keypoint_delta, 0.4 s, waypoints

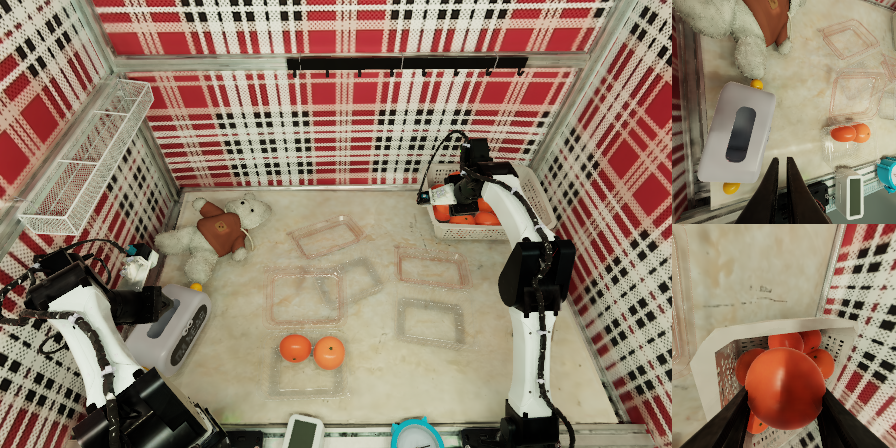R 322 746 695, -3 87 49, -10 -49 87, 60. L -349 680 347, 27 85 45, 96 -27 -7, 10. Camera 890, 0 77 64, 100 0 0

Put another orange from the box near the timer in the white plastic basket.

R504528513496491516505511483 L500500500495501500504499499
